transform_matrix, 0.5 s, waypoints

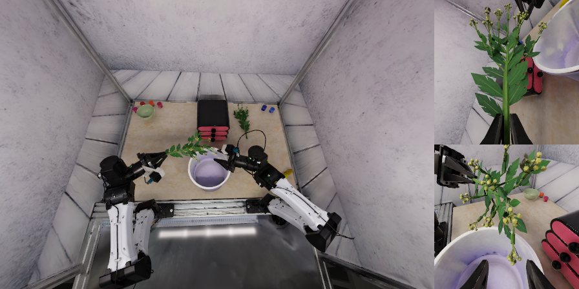R 225 -37 268, 37 88 -28, 92 -40 -2, 41. L 226 207 286, 58 -80 -15, -47 -18 -86, 7. Camera 3 18 900, 40 -8 -91, -5 -100 6
right matrix: 0.132 0.918 0.375 0.225 0.253 -0.397 0.882 -0.037 0.959 -0.021 -0.284 0.268; gripper: 0.041
left matrix: -0.663 -0.473 0.580 0.226 -0.573 -0.178 -0.800 0.207 0.482 -0.863 -0.154 0.286; gripper: 0.007

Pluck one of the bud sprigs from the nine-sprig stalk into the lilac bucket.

right matrix: 0.135 0.904 0.405 0.241 0.232 -0.426 0.874 -0.018 0.963 -0.024 -0.268 0.270
left matrix: -0.663 -0.472 0.581 0.226 -0.574 -0.178 -0.800 0.207 0.481 -0.864 -0.153 0.286; gripper: 0.000
